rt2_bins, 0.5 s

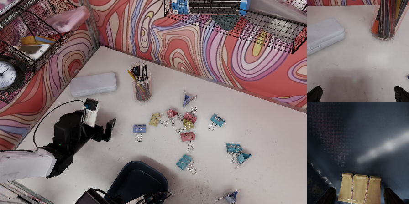R 107 91 28, 9 13 -99, -56 -81 -16, 64. L 366 304 67, 87 2 -49, 1 -100 -2, 93. Camera 135 -10 722, 48 21 -85, 40 -92 0

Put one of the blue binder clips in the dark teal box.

0 138 108 186 124 127 154 80 128 128 128 128 128 128 1
